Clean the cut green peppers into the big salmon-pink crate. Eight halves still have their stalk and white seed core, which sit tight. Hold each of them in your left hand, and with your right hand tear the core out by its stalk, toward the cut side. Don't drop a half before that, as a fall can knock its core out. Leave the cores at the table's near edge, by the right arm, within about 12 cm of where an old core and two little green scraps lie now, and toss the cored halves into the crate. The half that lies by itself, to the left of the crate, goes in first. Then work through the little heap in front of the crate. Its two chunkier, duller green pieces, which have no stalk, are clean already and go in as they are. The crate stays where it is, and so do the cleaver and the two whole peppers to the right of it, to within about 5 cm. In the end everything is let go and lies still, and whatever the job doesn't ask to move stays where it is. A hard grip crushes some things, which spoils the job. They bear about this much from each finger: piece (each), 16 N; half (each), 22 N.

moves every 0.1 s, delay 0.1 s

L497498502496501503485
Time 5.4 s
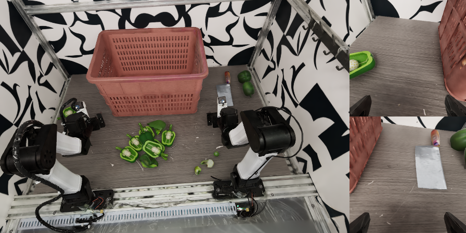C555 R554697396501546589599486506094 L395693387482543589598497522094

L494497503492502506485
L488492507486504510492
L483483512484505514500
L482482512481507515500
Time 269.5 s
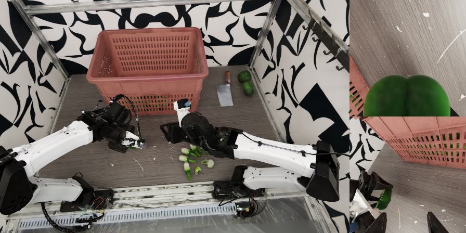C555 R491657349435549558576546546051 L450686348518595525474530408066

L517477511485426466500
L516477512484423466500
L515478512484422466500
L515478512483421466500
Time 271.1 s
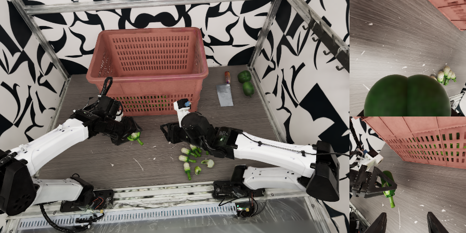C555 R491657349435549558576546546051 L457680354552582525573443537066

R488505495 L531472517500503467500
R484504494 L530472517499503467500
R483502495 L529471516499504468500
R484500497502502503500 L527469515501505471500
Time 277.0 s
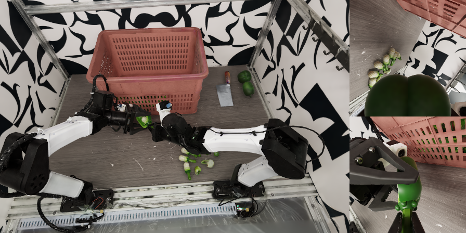C555 R473668356430546555571551547011 L471669363590540517530415542066

R500501499500500500489
R500501499500500500490
R500501499500500500490
R499499498496497507490
R498498496492493514490
R496496494489489520490
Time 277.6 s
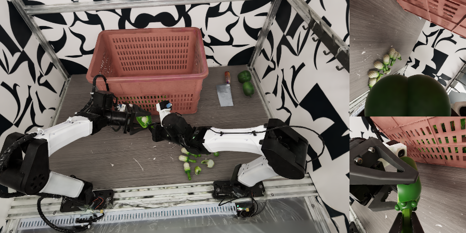C555 R473668356429546554570553547011 L471670363590540517530415542066

R495495491487487523490
R493492488485485524490
R492491487484484524490 L501499498
R490489485483483525490 L501499498
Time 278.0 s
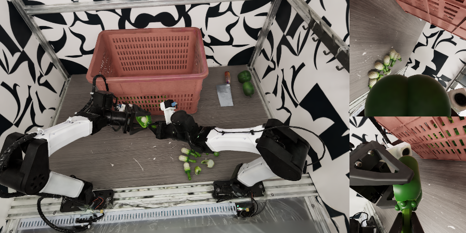C555 R473669356418537543555570545011 L471670364589541518530415543066

R490488483483481525490 L501499498
R491488483488484519490 L501499498
R493489484493487513490 L502498498
R496491486497491507490 L502499498
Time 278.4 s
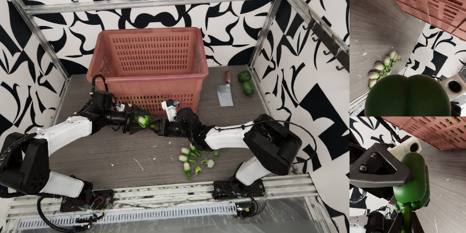C555 R470667355408526528536585539011 L470670364590541518530415543066

R499495490498495504490 L501499499
R501500493498497502490
R502501494498498501490
R502501495
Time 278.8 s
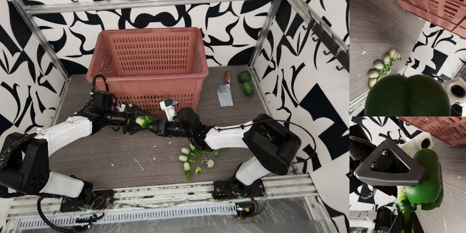C555 R469665353405522523530587539011 L471670363590540517530415543066

R502501497
hold
R501498500
R501497500
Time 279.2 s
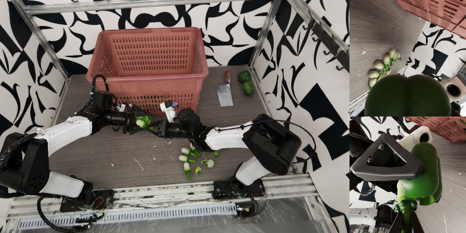C555 R470666352405523521530588538011 L471670363590540517530415543066

R501497501
R501498501
hold
hold
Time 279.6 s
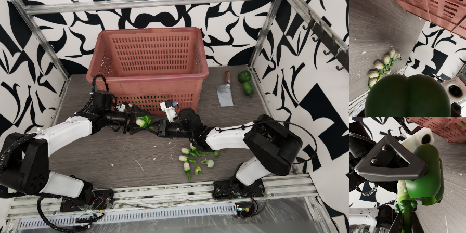C555 R470665352405522522529588538011 L471670363590540517530415543066

hold
R508500491505500495490
R516500482509500491490
R525501473514500485490
R529506469517500480490
R521515478511500481490
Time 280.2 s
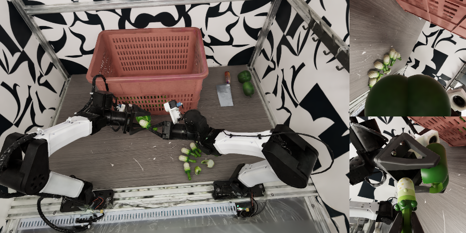C555 R475660347405522524531582547011 L471670363590540517530415543066

R526529487509498478490 L499486500503498503500
R532539493508497474490 L499472499506496505500
R535538493509495474490 L498459500509494508500
R534531492509492476490 L499452502510493510500
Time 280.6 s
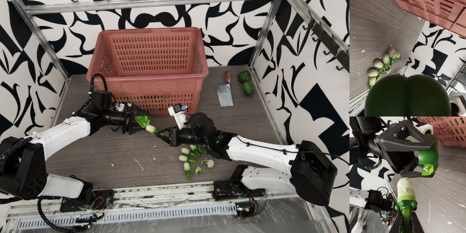C555 R483661343409532526541570558011 L470665362589541519531414540066

R531531490507490478490 L497454503509491512500
R521528490503491482490 L496475503504492511500
R520523490503490484490 L494479502503491512500
R521519490504489484490 L493477503503490513500
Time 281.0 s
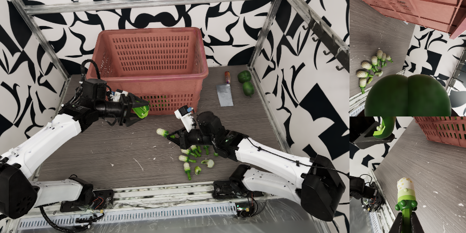C555 R493668342414545525549556567011 L471649362585545529536412531066

R525517491506489484490 L494465503506490513500
R518510491504490488490 L494469503507492510500
R518508490505489488490 L492469506507491511500
R521508490505487487490 L491471508507489514500
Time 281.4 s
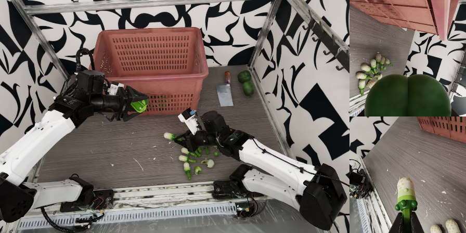C555 R499672342419553524551546572011 L471639361580549536541413528066

R525509490505487486490 L493467510507489515500
R529511488506485484490 L493465519510488518500
R532513485506482482490 L491472526510486520500
R526512485503484485490 L490487525506488519500
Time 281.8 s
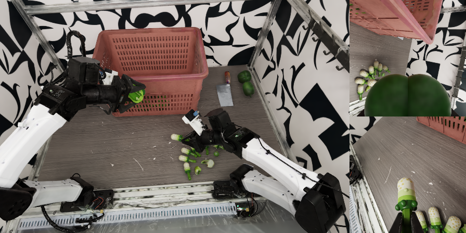C555 R509674342425562523550531581011 L470622364570553548549416521066

R528513483503482484490 L489494532507487520500
R531515481502480483490 L487495539508487522500
R525512483501483487490 L491496534507489518500
R524511482500482487490 L491499539508490518500
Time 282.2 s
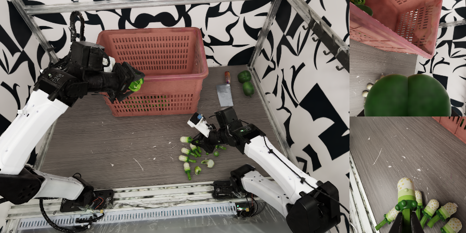C555 R519678343433571522546516588011 L468618373556559558560423521066

R524512480499481488490 L490504542508489518500
R524510481498482488490 L491503544508490518500
R524510481498482489490 L491506549508490517500
R523509479498481489490 L489509550508490517500
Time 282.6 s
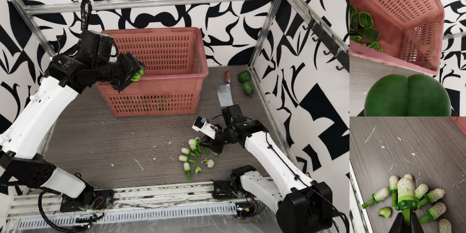C555 R525681342439577518537507593011 L468618381546563563568430520066

R525509480498481489490 L489510553508490517500
R519507481496485491490 L489507543507491514500
R520508481495485490490 L488507544507491514500
R522509480495485489490 L489506546508491514500
